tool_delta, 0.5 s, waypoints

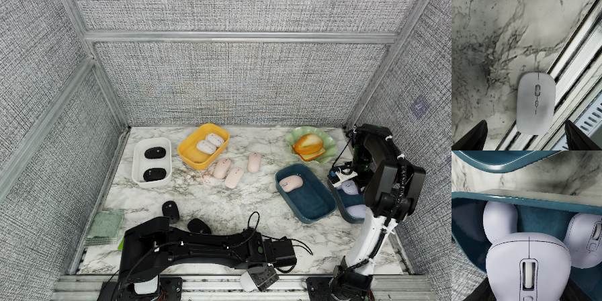R 511 782 464, 20 95 -25, -11 27 96, 58. L 108 807 184, 17 98 10, 52 0 -85, 81. Camera 881, 1 77 63, 100 -1 0

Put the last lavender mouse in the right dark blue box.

R485501503502500500482 L492512503499496507500
